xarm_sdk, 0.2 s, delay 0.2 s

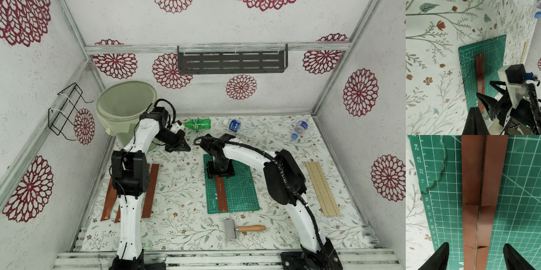R 349 -23 36, 1 1 -100, 4 -100 -1, 66. L 455 110 120, -6 -69 -72, -8 -72 69, 0. Camera -104 68 878, 64 -3 -77, -7 -100 -2
right.set_servo_cartesian([349.4, -23.3, 35.5, -179.5, -0.8, 2.3])
right.set_gripper_position(593)
left.set_servo_cartesian([454.9, 109.7, 120.0, 136.3, -0.6, -5.5])
left.set_gripper_position(0)

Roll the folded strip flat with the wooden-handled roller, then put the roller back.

right.set_servo_cartesian([310.1, -38.3, 82.8, -172.6, -10.8, 18.5])
right.set_gripper_position(599)
left.set_servo_cartesian([455.5, 106.6, 120.0, 136.3, -0.5, -5.5])
